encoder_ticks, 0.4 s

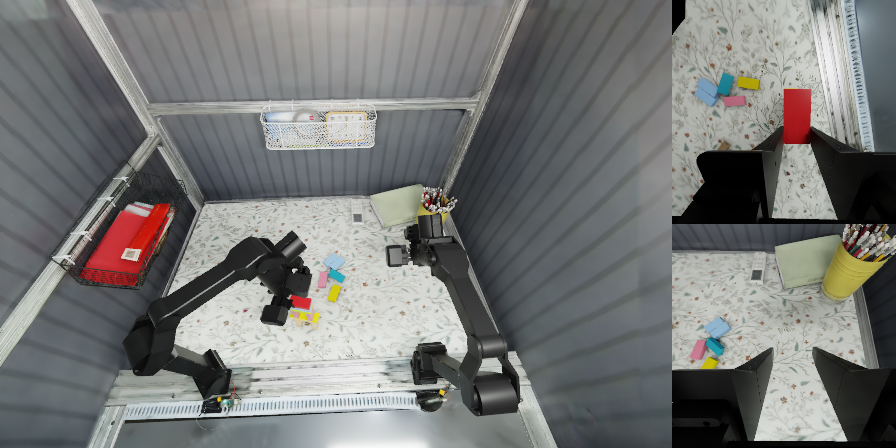R joints 2 66 61 -50 0 0, 297 -294 207, 57 2 -82, 3 -100 0, 45. L joints -48 87 84 -79 11 54, 166 68 198, -5 -23 -97, -97 22 0, 26. Camera -129 -53 892, 63 -1 -78, -4 -100 -2
2075,2793,2741,1475,2052,2048,45,1498,3036,3004,1148,2174,2658,26

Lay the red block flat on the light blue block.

2075,2793,2741,1475,2052,2048,44,1497,3032,2990,1161,2172,2653,20
